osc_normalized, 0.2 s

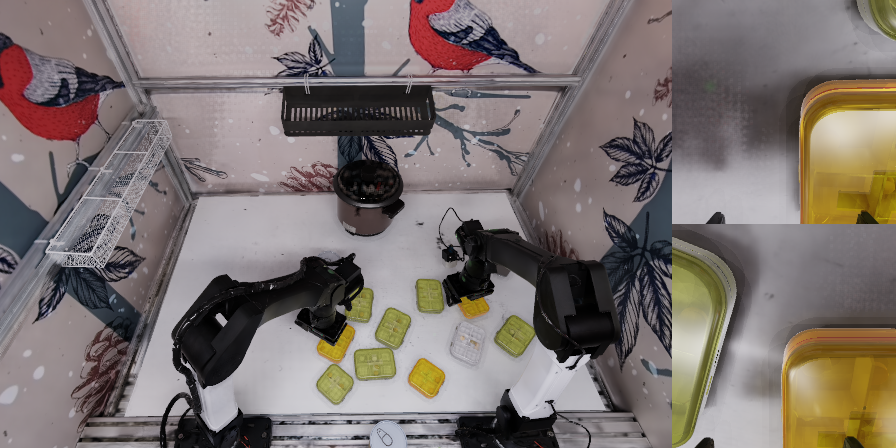R 309 -272 37, -4 2 -100, 28 -96 -3, 59. L 216 102 38, -3 8 -100, -49 -87 -6, 59. Camera -133 59 872, 65 0 -76, 0 -100 -1

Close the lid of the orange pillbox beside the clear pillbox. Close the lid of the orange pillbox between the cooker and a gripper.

[-0.016, -0.008, 0.017, 0.000, 0.000, 0.000, -0.32, -0.016, 0.002, -0.021, 0.003, 0.009, -0.001, -0.32]
